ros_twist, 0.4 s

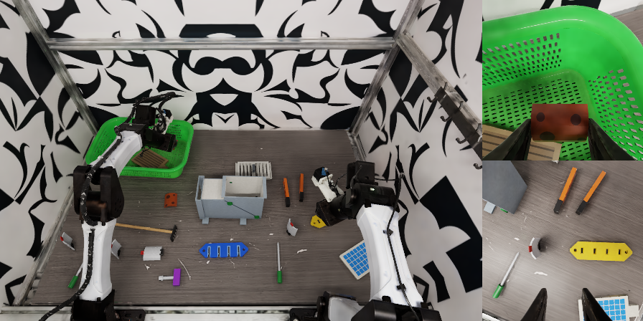R 261 -307 175, 38 17 -91, 42 -91 0, 32. L 610 216 81, 56 -22 -80, -34 -94 2, 53. Camera -108 -57 884, 62 -1 -79, -1 -100 1

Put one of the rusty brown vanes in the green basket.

right_twist: {linear: {x: 0.000, y: 0.000, z: 0.000}, angular: {x: 0.00, y: 0.00, z: 0.00}}
right_gripper: {position: 0.032}
left_twist: {linear: {x: 0.023, y: 0.008, z: -0.050}, angular: {x: 0.00, y: -0.07, z: -0.02}}
left_gripper: {position: 0.012}
